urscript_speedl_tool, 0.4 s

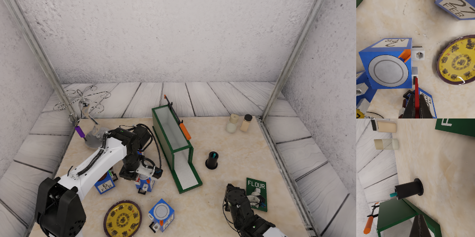R 236 776 352, 5 46 89, -4 89 -46, 0. L -160 722 367, -1 100 -1, -24 -1 -97, 3. Camera 863, 1 72 69, 100 -2 0

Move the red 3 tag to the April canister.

speedl(in_tool([0.000, 0.000, 0.000, 0.00, 0.00, 0.00]), a=5) # right
rq_move(255) # right
speedl(in_tool([0.002, -0.006, 0.014, -0.04, -0.01, 0.02]), a=5) # left
rq_move(255) # left
